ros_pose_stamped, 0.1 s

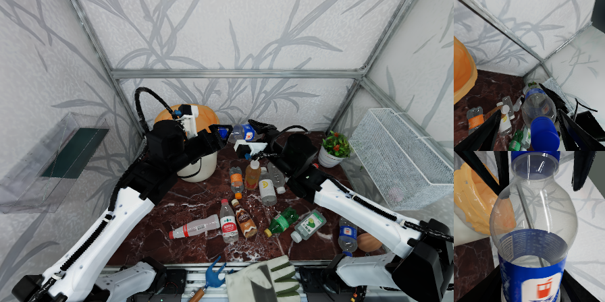R 381 -14 384, 79 62 5, 19 -31 93, 60. L 337 74 415, 73 -67 -15, -37 -57 73, 80. Camera -49 59 795, 64 0 -77, -1 -100 0
right_pose: {position: {x: 0.3805, y: -0.0137, z: 0.3840}, orientation: {x: 0.410, y: 0.553, z: 0.699, w: 0.192}}
right_gripper: {position: 0.0597}
left_pose: {position: {x: 0.3373, y: 0.0744, z: 0.4154}, orientation: {x: 0.759, y: 0.033, z: 0.458, w: 0.462}}
left_gripper: {position: 0.0803}

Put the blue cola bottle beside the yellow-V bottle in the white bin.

right_pose: {position: {x: 0.3805, y: -0.0137, z: 0.3842}, orientation: {x: 0.410, y: 0.554, z: 0.699, w: 0.192}}
right_gripper: {position: 0.0191}
left_pose: {position: {x: 0.3345, y: 0.0726, z: 0.4228}, orientation: {x: 0.747, y: 0.023, z: 0.466, w: 0.473}}
left_gripper: {position: 0.0804}
